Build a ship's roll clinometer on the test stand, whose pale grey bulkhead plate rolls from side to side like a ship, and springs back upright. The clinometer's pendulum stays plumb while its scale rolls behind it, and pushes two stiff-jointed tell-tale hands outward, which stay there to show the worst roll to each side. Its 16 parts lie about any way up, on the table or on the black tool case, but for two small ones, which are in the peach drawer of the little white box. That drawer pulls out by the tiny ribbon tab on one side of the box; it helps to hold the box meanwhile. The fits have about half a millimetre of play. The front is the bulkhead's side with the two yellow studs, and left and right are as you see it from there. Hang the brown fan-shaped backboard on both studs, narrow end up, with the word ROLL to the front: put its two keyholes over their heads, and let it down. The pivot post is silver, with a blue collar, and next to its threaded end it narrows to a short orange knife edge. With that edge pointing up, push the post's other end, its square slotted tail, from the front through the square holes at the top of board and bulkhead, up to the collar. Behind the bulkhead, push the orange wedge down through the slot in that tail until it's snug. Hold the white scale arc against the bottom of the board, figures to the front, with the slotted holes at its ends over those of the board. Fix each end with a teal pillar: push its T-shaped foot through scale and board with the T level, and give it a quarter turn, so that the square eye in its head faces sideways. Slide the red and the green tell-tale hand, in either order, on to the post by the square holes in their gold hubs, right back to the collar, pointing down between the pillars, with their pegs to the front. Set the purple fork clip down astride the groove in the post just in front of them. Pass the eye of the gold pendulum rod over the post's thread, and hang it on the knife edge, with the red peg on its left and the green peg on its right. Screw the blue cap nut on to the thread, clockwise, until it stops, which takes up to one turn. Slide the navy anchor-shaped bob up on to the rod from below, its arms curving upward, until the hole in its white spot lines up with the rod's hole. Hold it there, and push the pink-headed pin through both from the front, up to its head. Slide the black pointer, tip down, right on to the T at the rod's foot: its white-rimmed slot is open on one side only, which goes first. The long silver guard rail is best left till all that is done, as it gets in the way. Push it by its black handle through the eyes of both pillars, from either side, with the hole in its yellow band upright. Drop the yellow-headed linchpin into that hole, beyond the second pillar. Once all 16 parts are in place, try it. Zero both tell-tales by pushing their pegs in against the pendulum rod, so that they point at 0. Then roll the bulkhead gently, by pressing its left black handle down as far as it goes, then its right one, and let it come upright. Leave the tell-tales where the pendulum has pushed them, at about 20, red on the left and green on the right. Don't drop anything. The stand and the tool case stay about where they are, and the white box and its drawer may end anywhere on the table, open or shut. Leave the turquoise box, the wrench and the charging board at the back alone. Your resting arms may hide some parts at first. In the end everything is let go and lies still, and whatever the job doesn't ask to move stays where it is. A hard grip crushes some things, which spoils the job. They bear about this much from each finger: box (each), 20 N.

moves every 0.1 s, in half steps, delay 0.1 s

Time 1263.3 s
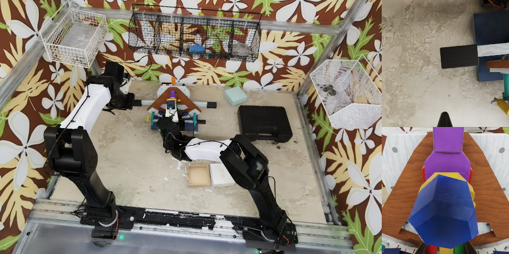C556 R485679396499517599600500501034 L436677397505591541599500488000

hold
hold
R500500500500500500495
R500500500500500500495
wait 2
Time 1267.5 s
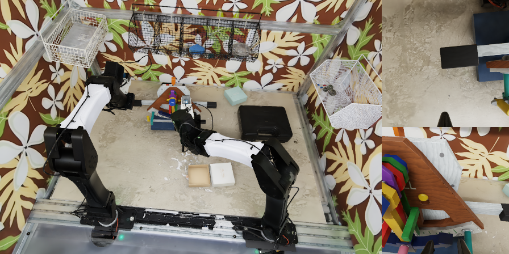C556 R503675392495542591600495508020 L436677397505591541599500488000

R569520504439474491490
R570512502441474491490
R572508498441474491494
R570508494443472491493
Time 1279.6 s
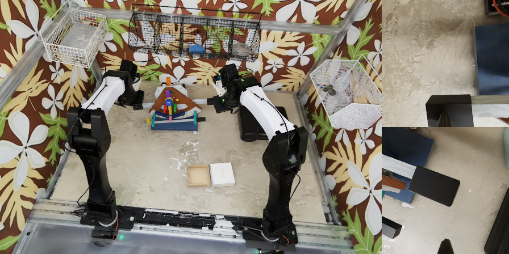C556 R535678398485591539593500535000 L441690411503594534599501487000

L495440492514498497500
L493434491514498497500
L486432475512498497500
L479432460510498497500
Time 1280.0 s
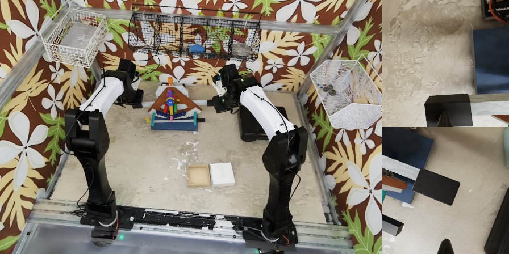C556 R535678398485591539593500535000 L441687410504593537599501487000

L479438462508498497500
L477444462508498497500
L477454464508500497500
L479462460
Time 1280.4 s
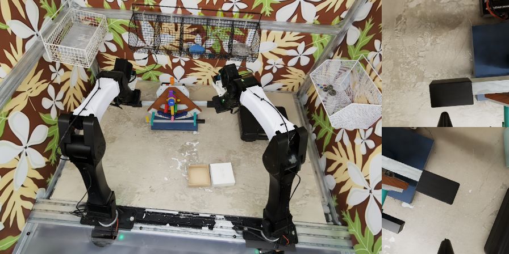C556 R535678398485591539593500535000 L439684405505593538599500488000

L479458468508500499500
L482456475510500499500
L484456481510500499500
L484458481510500499500
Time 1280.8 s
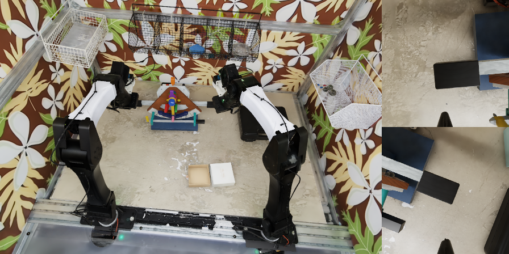C556 R535678398485591539593500535000 L437683401505593537599500489000

L484458481510502499500
L484458479510502499500
L485458483510502499500
L487460489510500499500
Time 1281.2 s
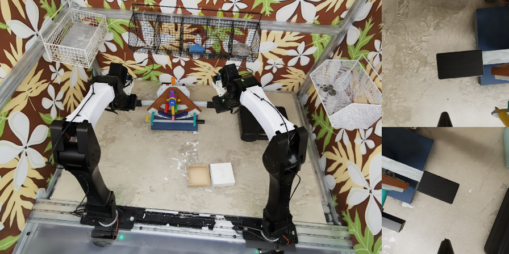C556 R535678398485591539593500535000 L436683399505593537599499488000

L489462493510500499500
L492464495510500499500
L492462495510500499500
L492462495510500499500
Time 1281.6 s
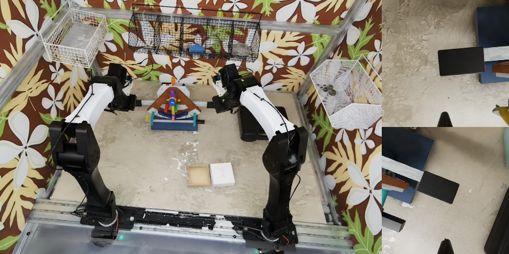C556 R535678398485591539593500535000 L436682398505593537599499488000

L492466497508500499500
L496478496
L498492498
hold
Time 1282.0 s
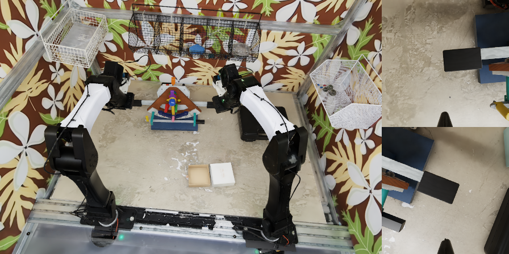C556 R535678398485591539593500535000 L435678398505591541599500489000

hold
hold
L500498504
L500498504
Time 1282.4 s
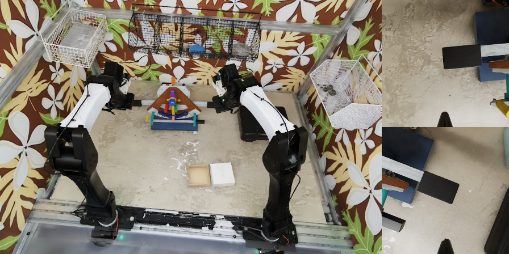C556 R535678398485591539593500535000 L435678397505592540599500488000

L500498504
L500500504
hold
hold
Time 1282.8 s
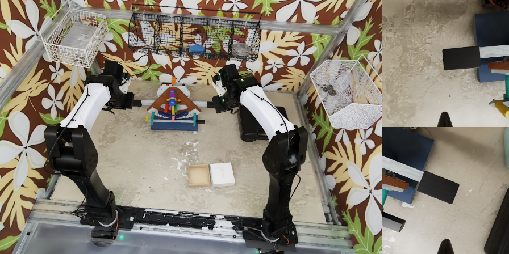C556 R535678398485591539593500535000 L435677398505591541599500488000

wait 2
R493502507
R485502513
R477504534
R469510545496498498500
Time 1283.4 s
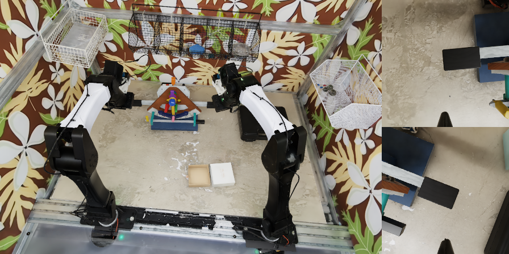C556 R534677401485590541594500535000 L435677398505591541599500488000

R471518544494498498500
R477528532492500497500
R485536507490500495500
R488536497490498495500
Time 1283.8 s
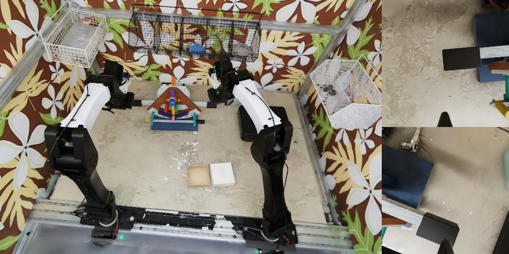C556 R530680410485590541594500535000 L435678398505591540599500488000

R493532489490498497500
R493528491492500497500
R495526490490500497500
R495530490488500495500
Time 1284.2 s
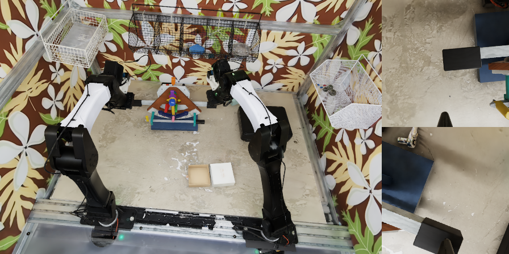C556 R530683410485591539593500536000 L435678398505591540599500488000

R493534491485500493500
R495536488483500493500
R495542484483500493500
R496548480483500493500
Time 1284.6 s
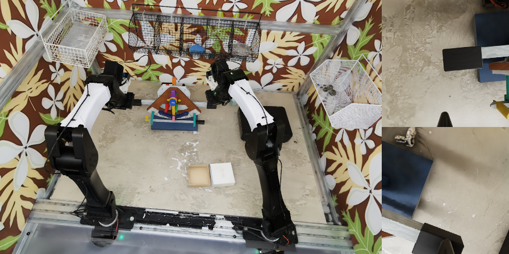C556 R530685412486592536593500536000 L435678398505591540599500488000

R494552480481498493500
R494556480481498491500
R492562481481498491500
R490566481481498491500
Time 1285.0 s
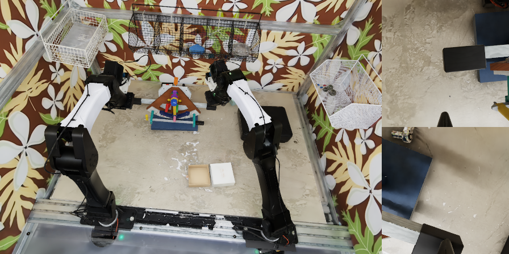C556 R529688412487593534593500536000 L435678398505591540599500488000

R488568481481498491500
R486572481481498493500
R484574479481496493500
R482576479481496493500
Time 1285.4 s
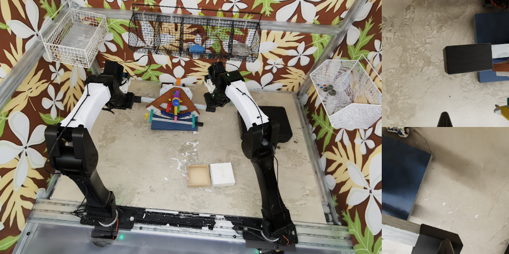C556 R529691412489594532593499536000 L435678398505591540599500488000

R480580480481496493500
R478584480481496493500
R476582480481496493500
R476582480482496495500
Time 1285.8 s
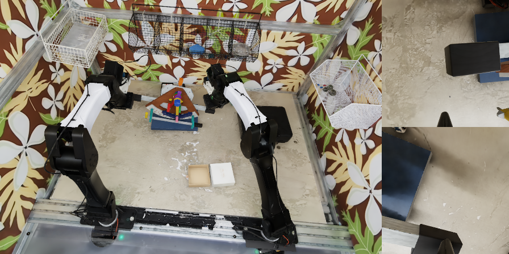C556 R529694412490595530593498536000 L435678398505591540599500488000

R476576480484496495500
R476574480484496497500
R474574480484494497500
R472576480484494497500
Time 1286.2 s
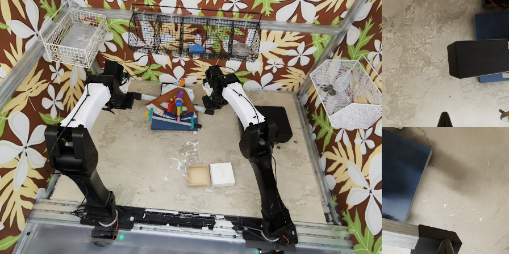C556 R528696412491595529593498536000 L435678398505591540599500488000

R470578480484494497500
R470576480484494497500
R472574480484494497500
R472570480484494497500
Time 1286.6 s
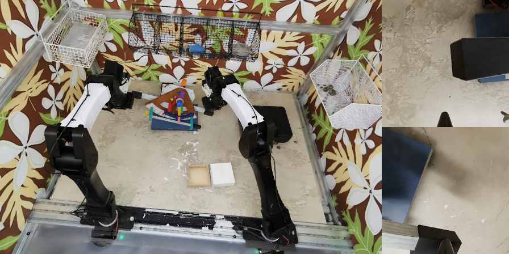C556 R528698412491595528593498537000 L435678398505591540599500488000

R474566480486494497500
R474562480486494497500
R474562480486496499500
R474560480486496499500
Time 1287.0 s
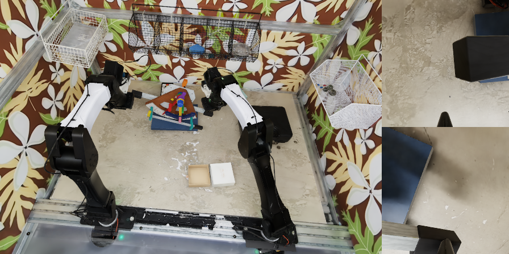C556 R527699412492596528593497537000 L435678398505591540599500488000

R476558480486496499500
R478552480486496499500
R478550480488496499500
R480548480488496499500
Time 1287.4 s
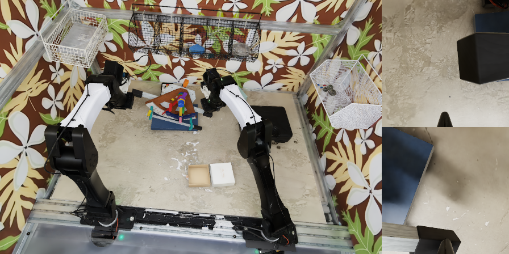C556 R527700412492596527593497537000 L435678398505591540599500488000

R480548480488496501500
R480546480488496501500
R482544479488496501500
R482540479488496501500
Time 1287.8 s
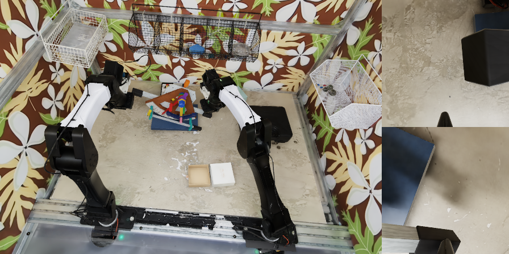C556 R527702412492596527593497537000 L435678398505591540599500488000

R484538479488496501500
R484538479488496501500
R484538479488496501500
R482538479488496501500
R484538479488496501500
R482538479488496501500
R482538479488496501500
R484538479488496501500
R484538479488496501500
R500500500500500500500
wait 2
R498504498
